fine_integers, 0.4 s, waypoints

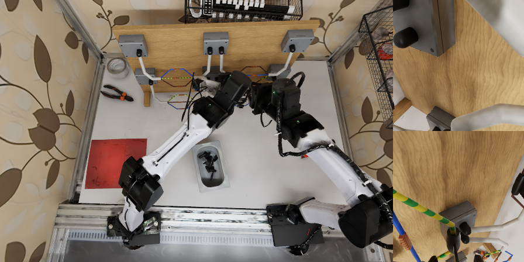R 429 -150 232, 81 31 -50, -53 1 -85, 27. L 458 -82 258, 82 -27 -51, 52 -3 86, 10. Camera 66 55 886, 32 -1 -95, -6 -100 -1
42935,-14975,23210,-16402,13992,-5985,2687,45808,-8218,25841,16754,13830,6590,957

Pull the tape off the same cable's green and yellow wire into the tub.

43265,-14840,23412,-16308,13850,-6010,2718,45917,-8690,25816,16713,13692,6377,0
